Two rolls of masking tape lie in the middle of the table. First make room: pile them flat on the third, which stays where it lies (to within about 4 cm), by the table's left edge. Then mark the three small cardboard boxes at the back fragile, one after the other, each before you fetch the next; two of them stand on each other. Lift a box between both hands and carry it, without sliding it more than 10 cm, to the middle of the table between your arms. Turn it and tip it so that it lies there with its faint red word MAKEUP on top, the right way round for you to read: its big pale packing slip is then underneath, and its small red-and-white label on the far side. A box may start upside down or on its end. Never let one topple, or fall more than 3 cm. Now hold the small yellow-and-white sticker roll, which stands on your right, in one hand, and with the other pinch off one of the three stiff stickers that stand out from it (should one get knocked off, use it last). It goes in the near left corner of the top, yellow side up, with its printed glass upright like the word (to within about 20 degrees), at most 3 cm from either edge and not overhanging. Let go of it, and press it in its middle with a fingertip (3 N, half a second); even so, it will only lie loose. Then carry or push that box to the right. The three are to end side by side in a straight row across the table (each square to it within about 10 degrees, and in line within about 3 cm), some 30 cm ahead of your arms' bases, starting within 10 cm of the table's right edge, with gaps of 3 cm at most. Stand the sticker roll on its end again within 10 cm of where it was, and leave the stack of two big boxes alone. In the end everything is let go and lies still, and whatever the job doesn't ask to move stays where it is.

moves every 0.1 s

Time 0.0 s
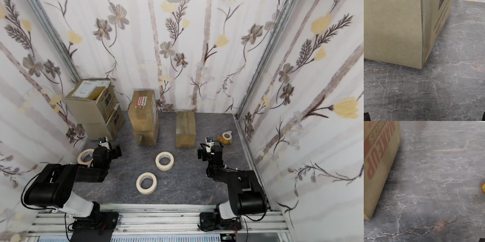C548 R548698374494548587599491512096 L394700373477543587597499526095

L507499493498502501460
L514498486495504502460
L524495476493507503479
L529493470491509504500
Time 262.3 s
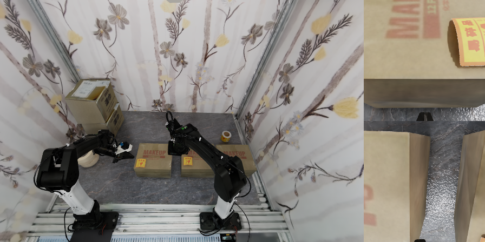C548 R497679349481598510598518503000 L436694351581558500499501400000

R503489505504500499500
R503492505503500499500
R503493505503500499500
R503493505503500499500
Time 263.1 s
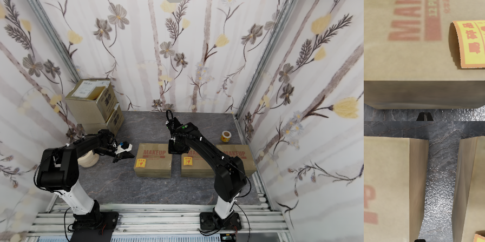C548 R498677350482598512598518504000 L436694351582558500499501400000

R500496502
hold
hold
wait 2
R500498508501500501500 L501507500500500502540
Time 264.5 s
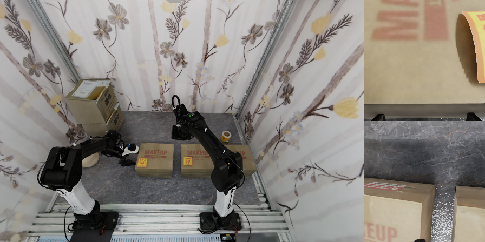C548 R500667369475594525597525504000 L443700352579561499498500400069

R491507520500497504500 L515504501501498503500
R491509515499498503500 L511503500502498503500
R492511513498498503500 L510501500503499503500
R491511512498498503500 L509500501503499503500
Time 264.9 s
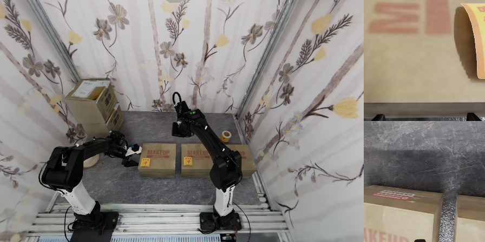C548 R500665373473592527596527506000 L446701351579562498499498400069

R491511514498498503500 L510499501503499502500
R492512513498498502500 L509498501504499502500
R492512512498498502500 L509498500504499502500
R492512511497498502500 L510498500504499502500
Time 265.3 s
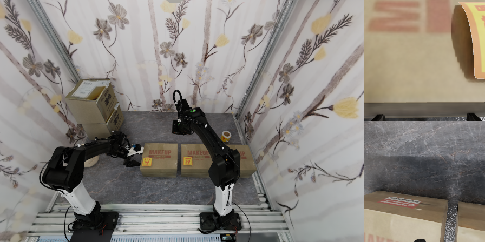C548 R500664376472591529596528507000 L449701351579562498500497400069

R492513510497499502500 L510497501504499502500
R493514507496499502500 L507497501504499502500
R494516503496499501500 L504497501504499502500
R493516503496499501500 L502497501504500502500
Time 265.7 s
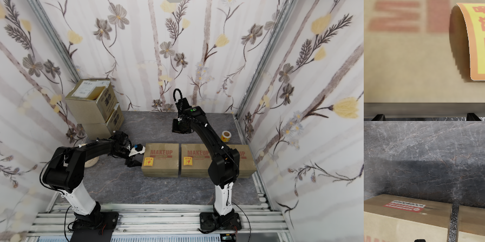C548 R499663378471591530596528507000 L451701351579562498501497400069

R493516503496499501500 L502497500505500502500
R493516503496499501500 L502497500505500502500
R494514502496499501500 L501498501504500502500
R495508502 L501498501
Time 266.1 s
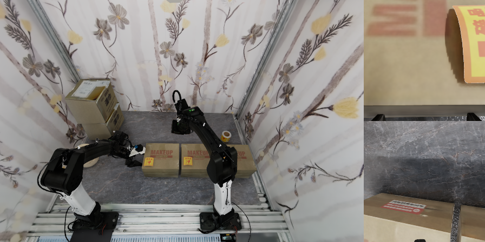C548 R498667378471592526596529506000 L451701351578563500500500400069

R497502501
R498498501
R499498501
R500498501
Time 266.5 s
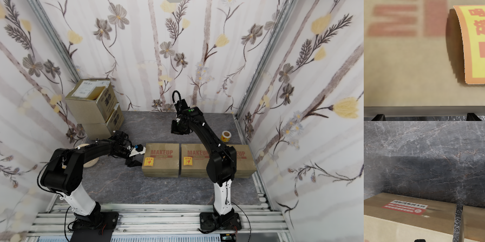C548 R498668378470592525595530507000 L451701351577563501501501400069

hold
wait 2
R500499500501500500540 L493498500
R500499500501500500540 L486496500
R501499500500500500540 L476489499
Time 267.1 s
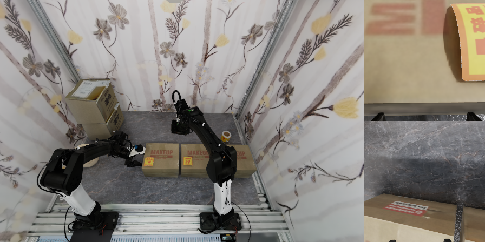C548 R497668378469592526595530507043 L450701351577564501500500400069

R501500499500500500531 L470482500
R501500499500500500523 L471472500
R501500499500500500508 L478469498
L485473494500503498500
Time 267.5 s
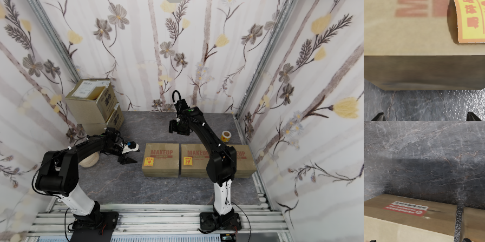C548 R497668379469592526595530507069 L441694353576565503502503400069

L490477493498503498500
L492480493497502498500
L493480495498501497500
L493482496499501497500
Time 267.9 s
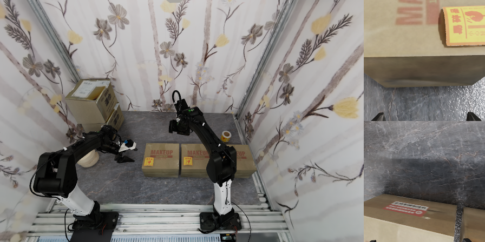C548 R498668379469592526595530507069 L439689352576565501500502400069

L495486497499500497500
L496487498499500497500
R500498499 L496486499499500497500
R500498499 L495484500
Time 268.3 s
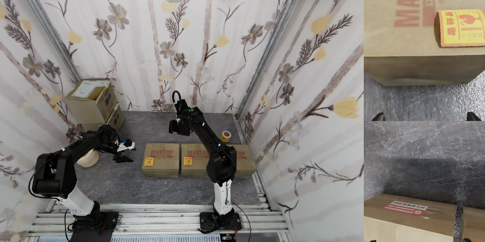C548 R498668378470592525595530506069 L438687351576565501500501400069

R500498499 L494483501
R500497499 L495485500500500497500
R500497499 L497488499500500497500
R500497500 L498491499499500497500
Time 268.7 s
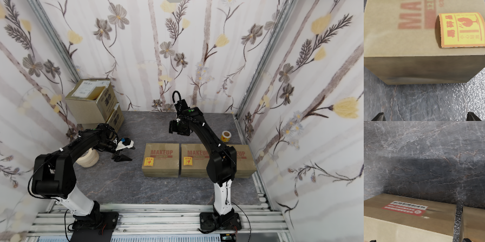C548 R498668378470592526595530507069 L437685351575566501500502400069

R500498500 L498492499499500497500
L498492500500500497500
L498492501500500497500
L499494501
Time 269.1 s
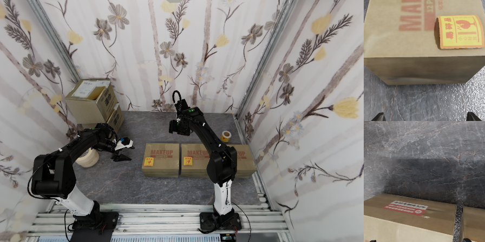C548 R498668378469592526595530507069 L436684351576565501500502400069

L500496500
hold
hold
hold
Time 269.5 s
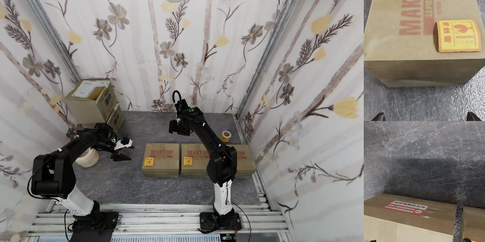C548 R498668378469592526595530507069 L437683351577563501500501400069

hold
hold
hold
hold
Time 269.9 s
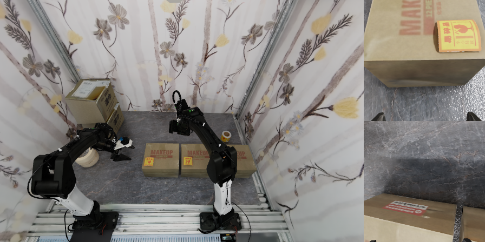C548 R498668378469592526595530507069 L437683351577563501500502400069

hold
hold
hold
hold
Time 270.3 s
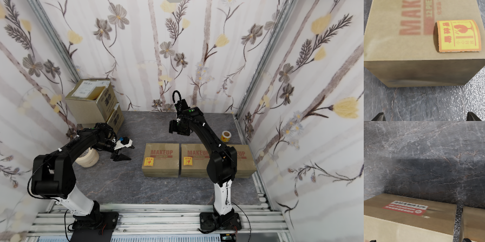C548 R498668378469592526595530507069 L437683351577563501500502400069

hold
hold
hold
hold
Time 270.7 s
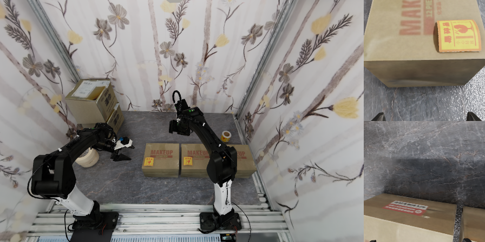C548 R498668378469592526595530507069 L437683351577563501500502400069

done
